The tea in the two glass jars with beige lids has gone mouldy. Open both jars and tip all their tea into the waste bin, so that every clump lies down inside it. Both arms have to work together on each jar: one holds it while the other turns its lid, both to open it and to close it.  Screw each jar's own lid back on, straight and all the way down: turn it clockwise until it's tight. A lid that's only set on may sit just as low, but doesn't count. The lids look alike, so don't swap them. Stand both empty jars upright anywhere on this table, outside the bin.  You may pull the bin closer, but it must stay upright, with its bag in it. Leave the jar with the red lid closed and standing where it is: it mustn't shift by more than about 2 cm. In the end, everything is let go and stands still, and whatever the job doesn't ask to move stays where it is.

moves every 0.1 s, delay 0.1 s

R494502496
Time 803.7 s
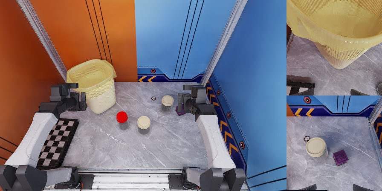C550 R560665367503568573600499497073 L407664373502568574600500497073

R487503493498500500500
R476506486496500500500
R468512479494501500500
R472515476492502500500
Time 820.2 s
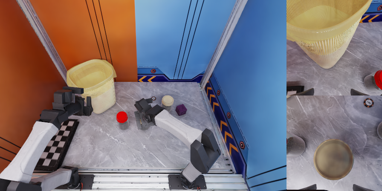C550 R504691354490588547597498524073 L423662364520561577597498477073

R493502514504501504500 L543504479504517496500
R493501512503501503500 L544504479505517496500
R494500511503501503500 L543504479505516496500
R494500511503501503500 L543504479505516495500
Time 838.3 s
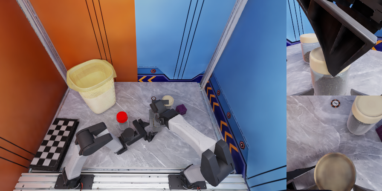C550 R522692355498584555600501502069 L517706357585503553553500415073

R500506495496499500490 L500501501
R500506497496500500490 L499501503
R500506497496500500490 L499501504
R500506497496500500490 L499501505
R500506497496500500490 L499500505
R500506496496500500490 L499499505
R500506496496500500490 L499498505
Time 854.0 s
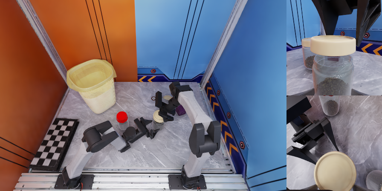C550 R532685365449586504510502600068 L521707364584494554555500416070

R500494500 L499504501
R499494500 L499504501
R499494500 L499504501
R499495500 L500504500
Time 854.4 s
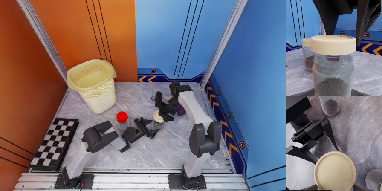C550 R532684365449586504510501600068 L521707364584494554555500416070

R499497500 L500504500
L499504501
L499504501
L499504501
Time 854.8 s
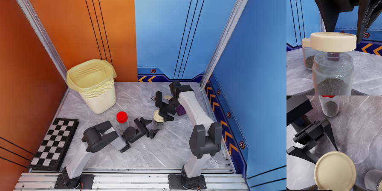C550 R532683364449586505510500600068 L521707364584494554555500416070

R508500502500503500490 L499504501
R517499503500506500490 L499504501
R530498504500510500490 L499504501
R542498505500514500490 L499504501
R537499503500512500490 L499504501
R537500502499512500490 L499504501
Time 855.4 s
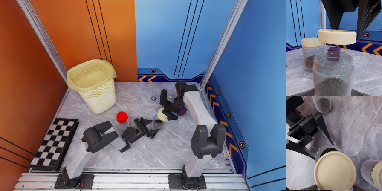C550 R542681367450586513522498598068 L521707364584494554555500416070

R538501501498512500490 L500504500
R534503500498511500490 L500504500
R538502501498512500490 L499501501
R538500502499512500490 L499499501
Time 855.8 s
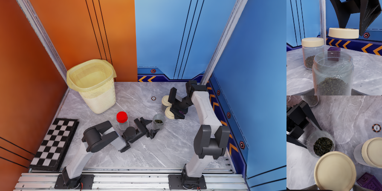C550 R552681367452586519533498594068 L521707364584494554555500416070

R533500502499511500490
R530501502499510500490 L500493500
R526502502498508501490 L499486501
R518503501498506501490 L500475500497500501490
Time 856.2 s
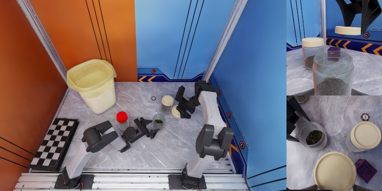C550 R561680368455586525543497590068 L521707364584496555555500416070

R512505501497504501490 L500467499497500500490
R505509499496501501490 L501453496494501496490
R503509499496501501490 L503438494492502492490
R503509499496501501490 L503433495494501489490
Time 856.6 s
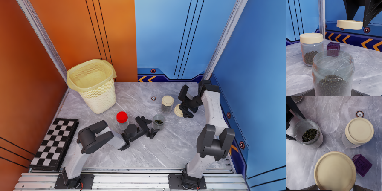C550 R564678368456586526546496589068 L520706361585510552553494415069

R503509500496501501490 L502420500494500484490
R503509500497501501490 L503422504500499483490
R503508500 L505424507505498482490
R502505500 L506426511509498481490
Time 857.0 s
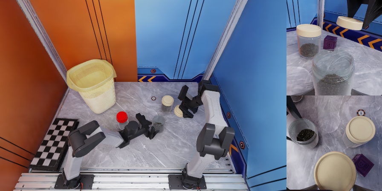C550 R564680368456586525546498589068 L519705358585519550552485416069

R500503499 L507426512511497481490
R499503500 L507426512512497481490
R499503500 L507426512512497481490
R499503499 L507427513513497482490
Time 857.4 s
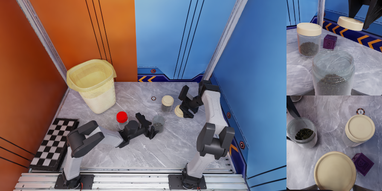C550 R565680368456586525547499588068 L519704358585520549553483417069

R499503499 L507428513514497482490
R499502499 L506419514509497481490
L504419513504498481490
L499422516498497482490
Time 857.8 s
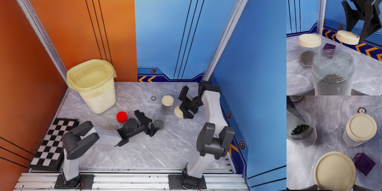C550 R565681367455586524547500588068 L520690360585510551552480417069

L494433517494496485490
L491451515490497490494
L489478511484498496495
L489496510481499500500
